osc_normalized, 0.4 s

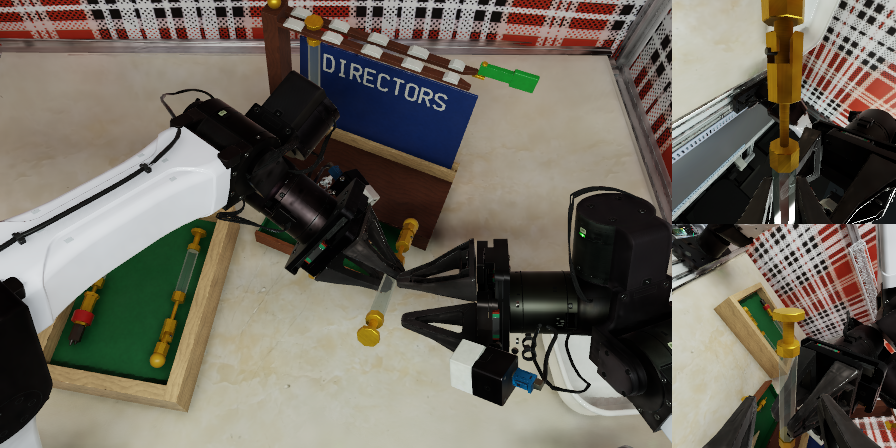R 184 -94 242, 14 96 -26, 57 14 81, 42. L 222 -74 217, -47 -78 -42, 26 -58 78, 14. Camera -6 0 755, 47 -4 -88, -2 -100 3

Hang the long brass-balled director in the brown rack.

[0.014, 0.067, -0.035, 0.012, 0.013, 0.002, 0.03, 0.000, 0.000, 0.000, 0.000, 0.000, 0.000, 1.00]
